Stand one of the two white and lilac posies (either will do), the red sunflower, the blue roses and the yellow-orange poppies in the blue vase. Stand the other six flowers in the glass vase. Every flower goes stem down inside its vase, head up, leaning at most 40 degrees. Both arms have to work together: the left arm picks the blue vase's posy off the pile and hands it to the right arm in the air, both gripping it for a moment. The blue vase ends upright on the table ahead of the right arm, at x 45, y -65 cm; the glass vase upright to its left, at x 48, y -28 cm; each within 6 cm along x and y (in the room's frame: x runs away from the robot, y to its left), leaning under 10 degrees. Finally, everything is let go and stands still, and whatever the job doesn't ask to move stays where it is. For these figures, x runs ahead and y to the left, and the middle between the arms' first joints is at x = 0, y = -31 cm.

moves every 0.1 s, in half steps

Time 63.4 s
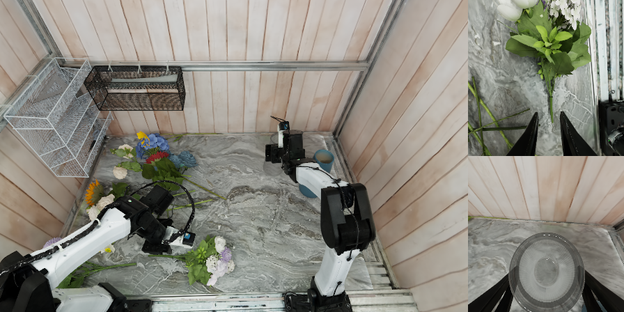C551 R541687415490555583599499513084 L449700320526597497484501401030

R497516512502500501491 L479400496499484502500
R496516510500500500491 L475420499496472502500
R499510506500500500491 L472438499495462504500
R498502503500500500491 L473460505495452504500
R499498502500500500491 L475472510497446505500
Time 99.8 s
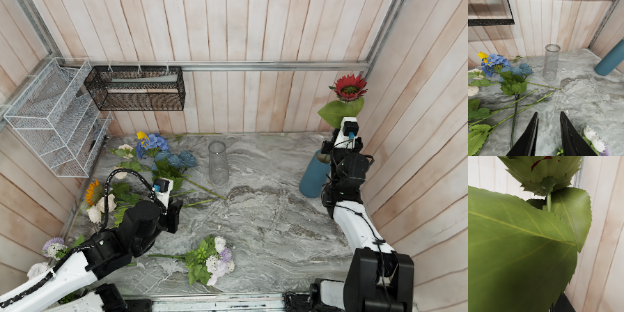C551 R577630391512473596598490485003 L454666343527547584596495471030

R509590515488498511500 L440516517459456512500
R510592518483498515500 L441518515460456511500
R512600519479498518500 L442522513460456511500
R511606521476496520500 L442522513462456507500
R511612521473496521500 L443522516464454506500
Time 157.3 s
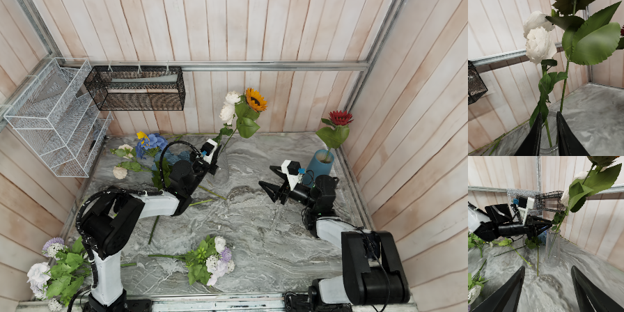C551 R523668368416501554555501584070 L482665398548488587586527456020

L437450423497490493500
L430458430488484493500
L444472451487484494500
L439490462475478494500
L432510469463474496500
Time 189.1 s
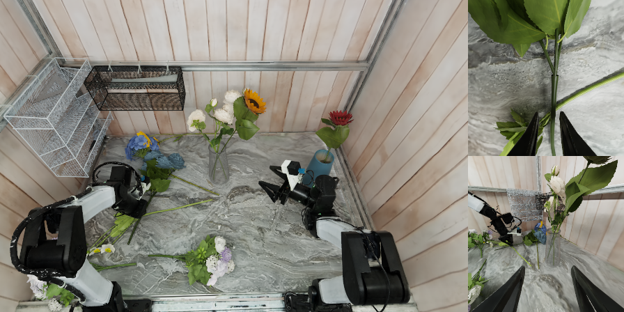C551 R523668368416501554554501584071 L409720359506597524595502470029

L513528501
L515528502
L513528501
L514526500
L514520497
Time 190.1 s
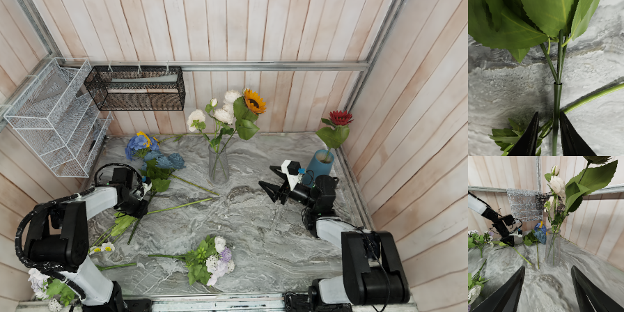C551 R523668368416501554554501584071 L409723361506596526595502470029

L514516490
L512516489
L511516486495500497500
L510516485495500497500
L510516485495500497500
L510516485495500497500
L510516485495502497500
L504492486497500498500
L499468487500500500500
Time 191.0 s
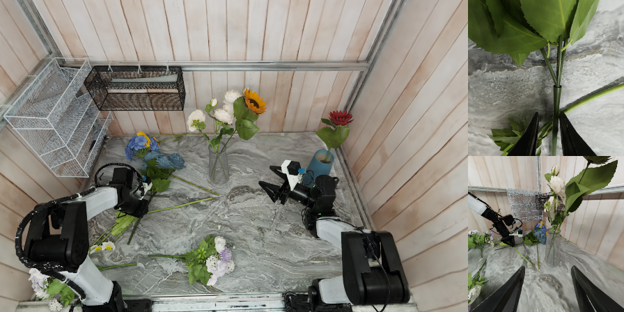C551 R523668368416501554554501584071 L409723362506596528595502470029

L507468504498500499500
L518468521
L516468531501500498500
L518484535
L516500524
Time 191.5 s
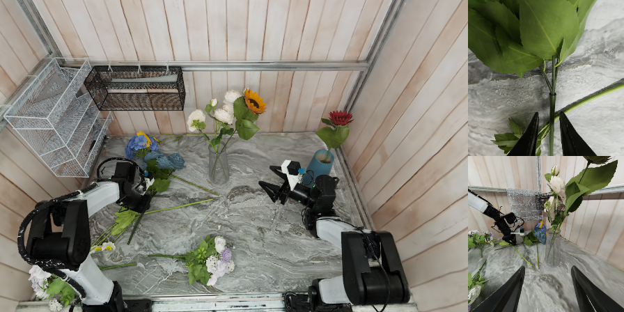C551 R523668368416501554554501584071 L412721365507596526595501469029

L515506521494496499500
L513500520
L507498519
L503498514
L501504513
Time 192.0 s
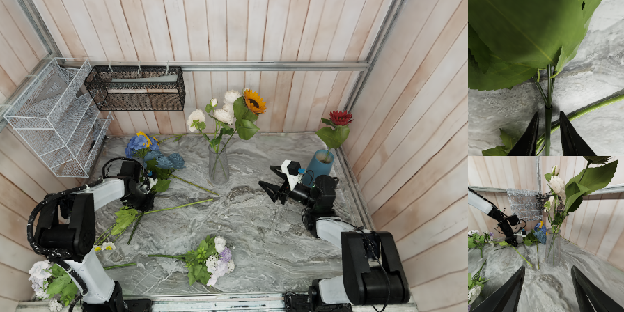C551 R523668368416501554554501584071 L413724367508597523595500470029

L502504515
L503506518
L503502518
L503502514
L503502511
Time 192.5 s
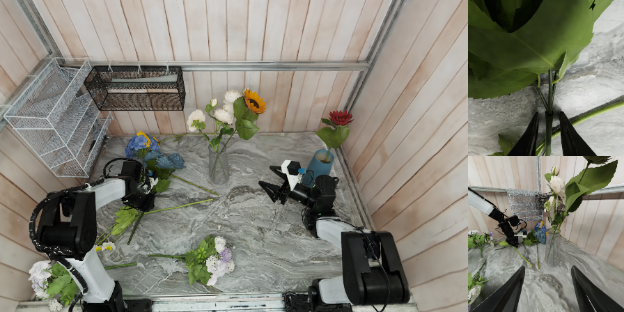C551 R523668368416501554554501584071 L414725368508597524595500470029

L501502510
L502502508
L502502508
L501502506
L500502504
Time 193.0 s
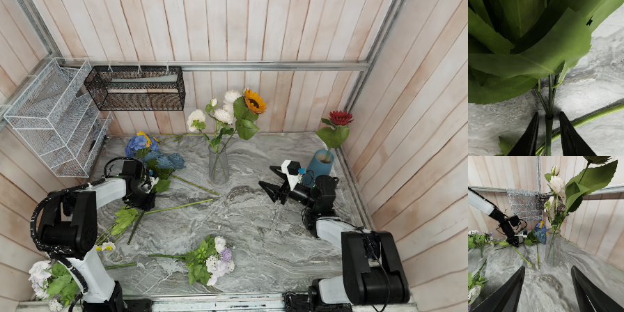C551 R523668368416501554554501584071 L414725369507597525596500470029

hold
hold
hold
hold
hold
L499502497500500500471
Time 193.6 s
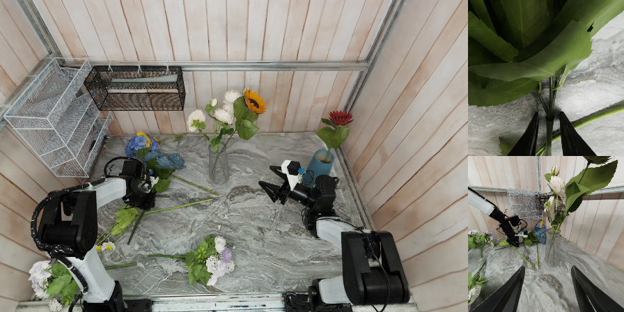C551 R523668368416501554554501584071 L414725369507597525596500471029

L499502497500500500471
L500504493498500499490
L500502493
L500502493
L500502493
L500486488489498488496
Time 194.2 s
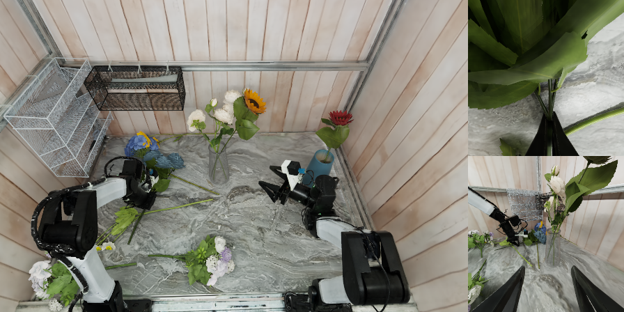C551 R523668368416501554554501584071 L414725370507596526596501470006

L501468487480498476496
L506452483472498461496
L507440478469496455496
L510436473467496451496
L517432468465498450496
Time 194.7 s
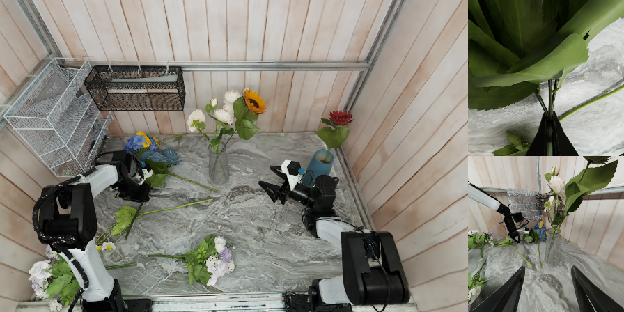C551 R523668368416501554554501584071 L412718372525596513595479476006

L521432463464500449496
L521430459463500446496
L524424454464498449496
L526420450465498450496
L529402450472500461496
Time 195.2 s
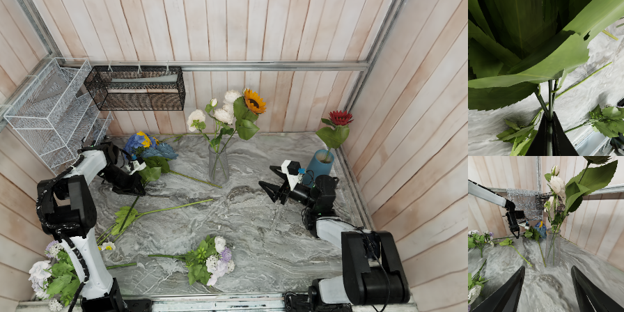C551 R523668368416501554554501584071 L412708371546589500588455484006

L528386456480502471496
L525372464489502479496
L520366472494502482496
L518396476498502485496
L518426476500500486496
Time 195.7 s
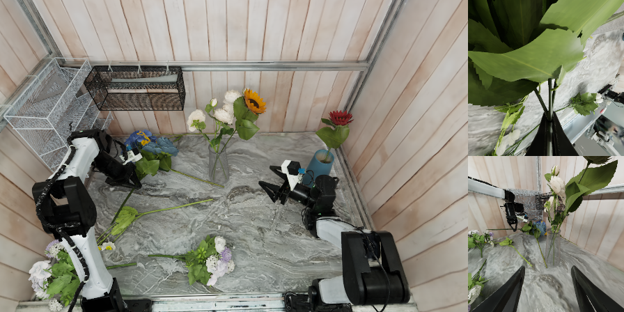C551 R523668368416501554554501584071 L413693369550586494585450487006

L516454475500500486496
L514460481501500487496
L514462485503500488496
L513462487505500489496
L511464490506500490496
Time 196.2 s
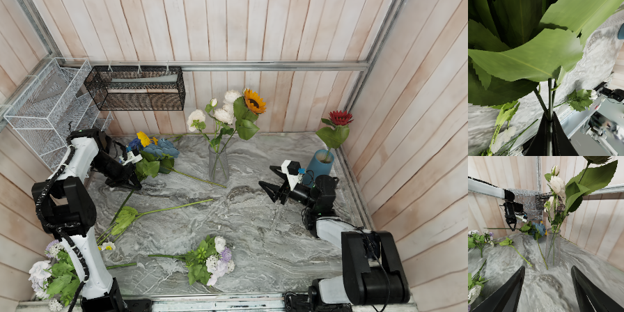C551 R523668368416501554554501584071 L414691367553584492583446489006

L507468493507500493496
L505474496508500495496
L504482498
L502494501
hold
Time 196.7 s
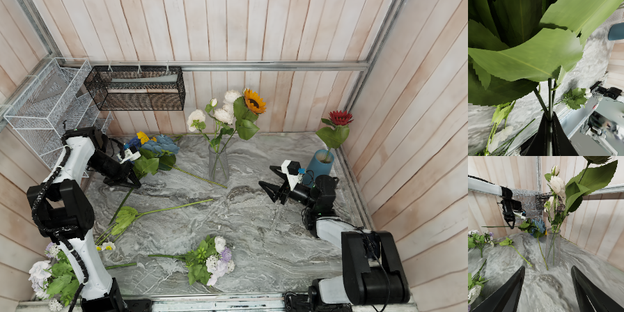C551 R523668368416501554554501584071 L415687366556583495582444487006

L499506502
L499506502
L499506502
L499506502
L499506502
L499506502
L499506502
L499506502
L507498507493492496496
L518492513488486493496
L526484519484478488496
L533480523482474484496
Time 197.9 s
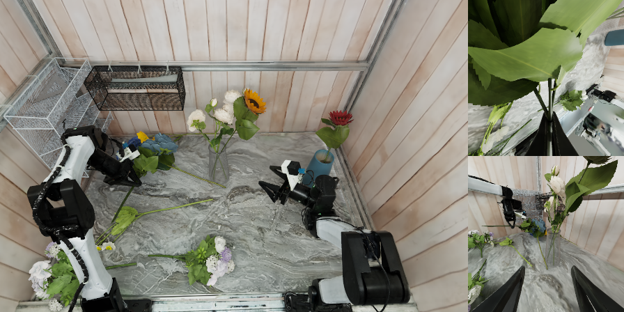C551 R523668368416501554554501584071 L416685368558581496581442494006

L537480521480472483496
L541480521481472481496
L543478522479470480496
L542478524479470480496
L540476527477470481496
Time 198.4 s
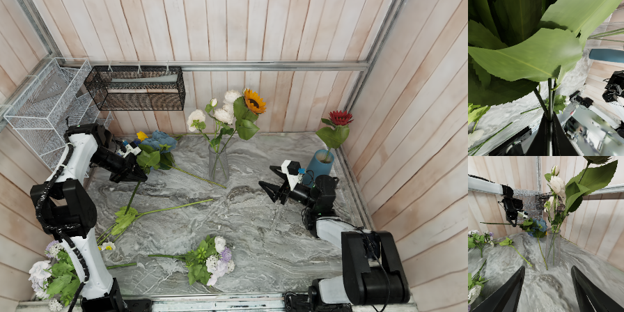C551 R523668368416501554554501584071 L422681371565576499575435512006

L540478527475470480496
L534482517476474482496
L531484503477476483496
L523490482484484488496
L516494463489490491496
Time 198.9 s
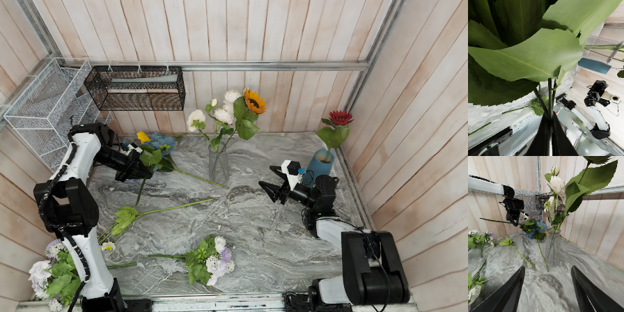C551 R523668368416501554554501584071 L426679372571570500567432529006

L511488448496494495496
L508476446
L507474448507498500496
L503482450506498499496
L500488469
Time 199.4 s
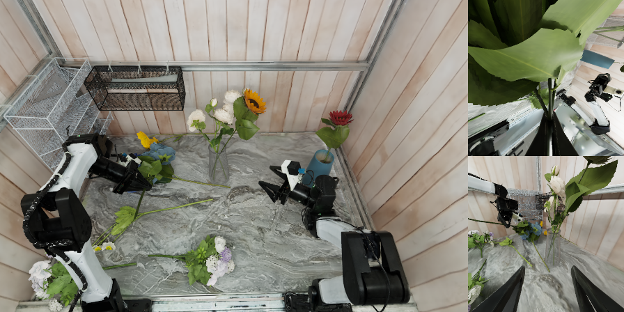C551 R523668368416501554554501584071 L428679359572569498566432533006

L498490473
L499492476506500499496
L500490469
L499488478506500499496
L499488483
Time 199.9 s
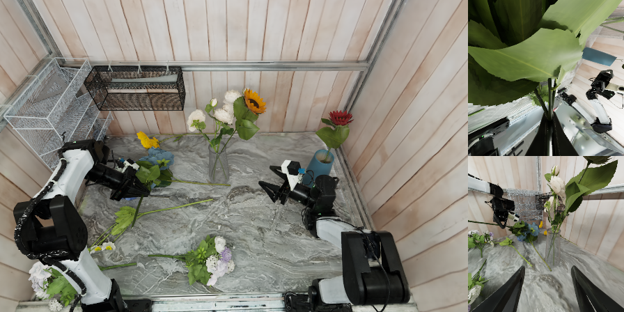C551 R523668368416501554554501584071 L428679354572569499566432533006

L500490486
L500492481
L500490481
L500490481
L499490483
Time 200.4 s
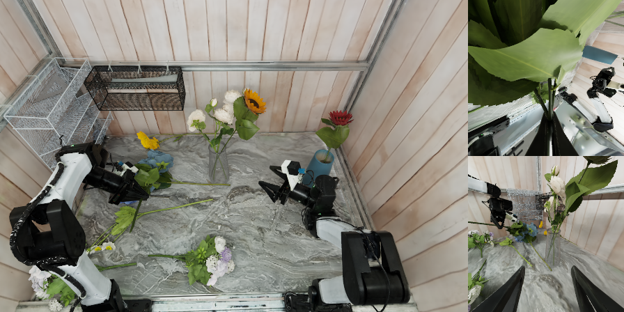C551 R523668368416501554554501584071 L428679351572569499565432533006

L499490487
L499492494
L499492497
L499492497
L499492497
L499492497
L501492498
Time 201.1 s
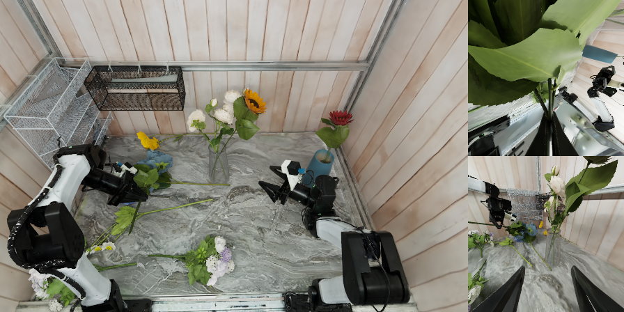C551 R523668368416501554554501584071 L428678350572569500566431532006

L501494498
L501498498
hold
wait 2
R472516499503498488500
R446532499507498474500
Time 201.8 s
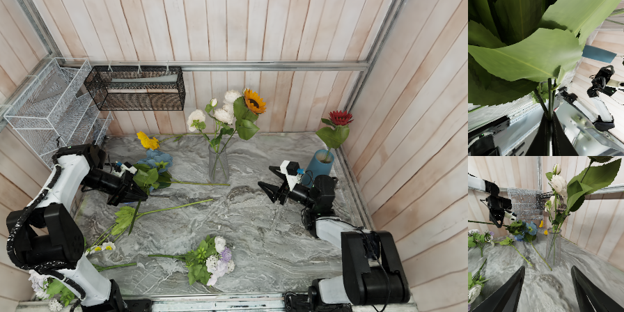C551 R521670368415502553553500585071 L428678350573569500565431531006

R442534502506498471500
R443538509510502466500
R444542514511506460500
R451540514511506464500
R447548514510506461500
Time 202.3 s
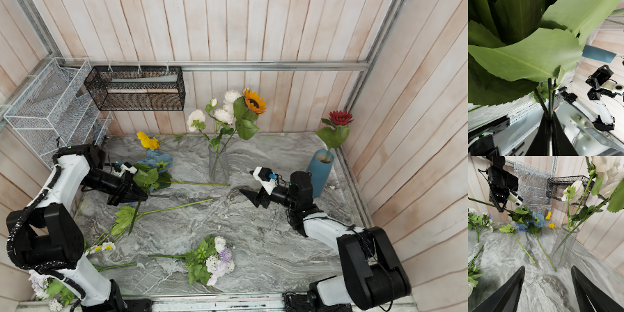C551 R506675366414516549547484587071 L428678350573569500565431531006

R446556515509506459500
R453548518508506460500
R449546518511504460500
R446548523512506458500
R453546522510506461500
